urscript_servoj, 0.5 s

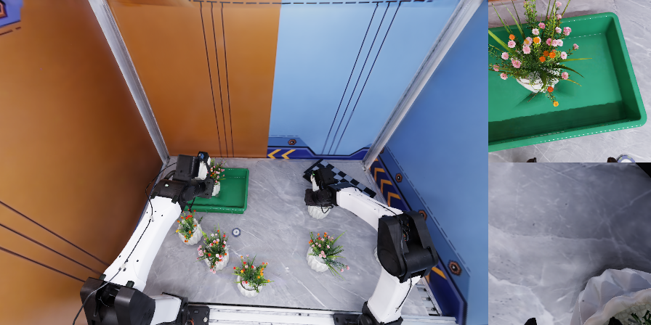R joints 15 110 77 -31 2 15, 440 -197 77, 44 7 -90, -1 -100 -8, 45. L joints -10 80 78 -46 1 0, 375 242 258, 65 -12 -75, -17 -99 1, 43. Camera -65 74 852, 68 4 -73, 4 -100 -1
servoj([0.2624, 1.9155, 1.3366, -0.5329, 0.0381, 0.2690]) # right
rq_move(133) # right
servoj([-0.1664, 1.3993, 1.3660, -0.8109, 0.0136, 0.0037]) # left
rq_move(139) # left

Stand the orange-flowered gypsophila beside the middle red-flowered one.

servoj([0.2590, 1.9141, 1.3205, -0.5405, 0.0196, 0.2740]) # right
rq_move(169) # right
rq_move(137) # left
